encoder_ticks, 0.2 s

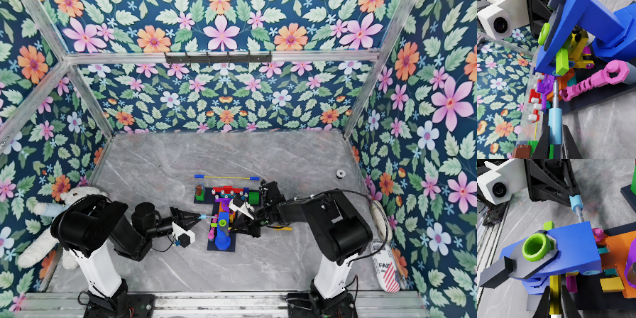R joints 25 102 41 -1 -58 -31, 231 -41 53, -14 88 -46, 91 -7 -41, 10. L joints -17 107 15 71 47 80, 269 90 60, 38 -89 -25, -49 3 -87, 13. Camera -119 -67 883, 62 1 -78, 0 -100 -1
2330,3204,2512,2039,1383,1693,10,1852,3262,2214,2861,2583,2959,13

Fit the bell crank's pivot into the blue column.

2331,3197,2518,2036,1387,1688,0,1852,3262,2214,2861,2583,2959,0
